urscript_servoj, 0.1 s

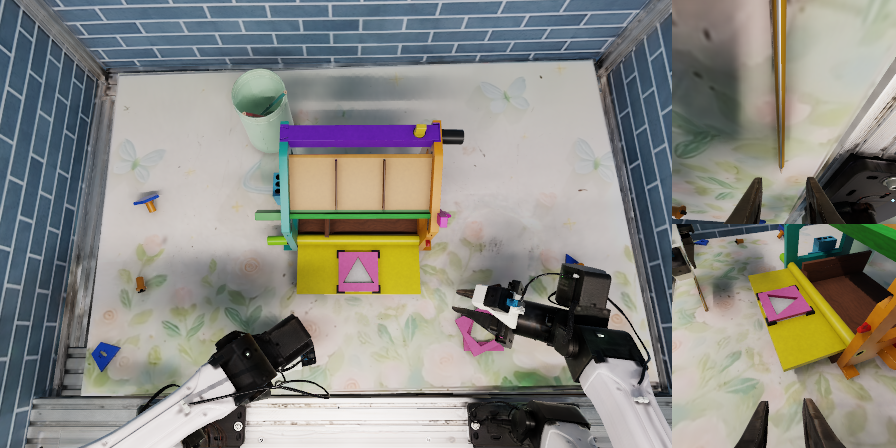R joints -7 65 26 -31 -60 -66, 213 -188 113, 30 83 -47, 94 -34 0, 24. L joints -53 78 42 -66 -6 26, 103 200 55, -3 23 -97, -98 -18 -1, 32. Camera 154 18 868, 26 2 -97, -1 -100 -2
servoj([-0.1255, 1.1336, 0.4618, -0.5376, -1.0518, -1.1537]) # right
rq_move(188) # right
servoj([-0.9193, 1.3565, 0.7262, -1.1467, -0.1092, 0.4520]) # left
rq_move(167) # left

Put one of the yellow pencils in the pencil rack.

servoj([-0.8923, 1.3735, 0.6947, -1.1059, -0.1139, 0.4797]) # left
rq_move(165) # left
